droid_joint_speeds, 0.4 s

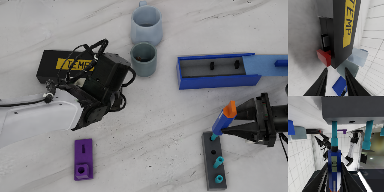R joints -8 102 54 -66 -74 66, 255 -178 123, 2 97 -26, -100 2 1, 28. L joints -36 108 59 0 -22 -113, 408 86 51, 71 -6 -70, 70 -6 71, 40. Camera 10 -4 703, 47 1 -88, 0 -100 -1

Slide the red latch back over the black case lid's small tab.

[0.00, -0.06, 0.07, -0.11, 0.00, 0.02, 0.76, 0.00, 0.00, 0.00, 0.00, 0.00, 0.00, 0.57]
